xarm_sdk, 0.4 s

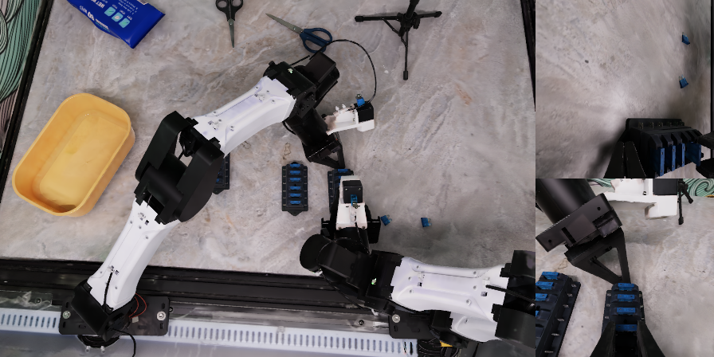R 220 -127 52, 90 0 -43, 2 -100 6, 17. L 296 -122 19, -41 -57 -71, -82 -11 56, 0. Camera -2 -5 845, 31 3 -95, 1 -100 -3
right.set_servo_cartesian([219.9, -126.6, 51.9, 172.1, -64.5, 8.5])
right.set_gripper_position(165)
left.set_servo_cartesian([296.1, -121.7, 18.6, 142.0, -25.0, -63.9])
left.set_gripper_position(0)

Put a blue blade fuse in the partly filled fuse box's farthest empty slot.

right.set_servo_cartesian([222.7, -125.3, 56.4, 174.6, -66.2, 5.5])
right.set_gripper_position(275)
left.set_servo_cartesian([295.5, -108.4, -6.8, 144.3, -20.6, -64.3])
